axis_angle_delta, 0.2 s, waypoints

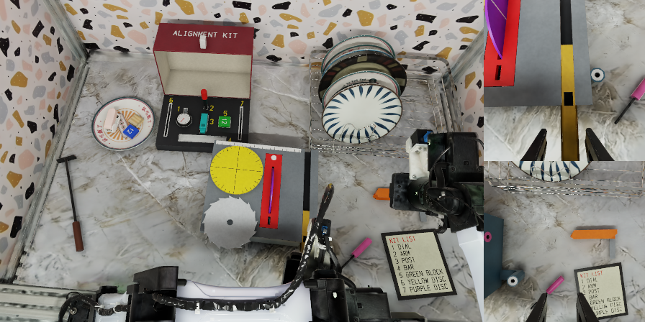R 273 -290 223, 42 0 -91, 0 -100 0, 27. L 140 -108 146, 62 1 -78, -5 -100 -4, 36. Camera -7 22 887, 43 2 -90, 8 -100 1

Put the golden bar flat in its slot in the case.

right position: 0.0 0.0 0.0; rotation: 0.84 0.12 0.53 0.1; gripper: 2.7
left position: 0.2 -0.3 0.9; rotation: -0.89 -0.41 0.21 2.2; gripper: 3.7
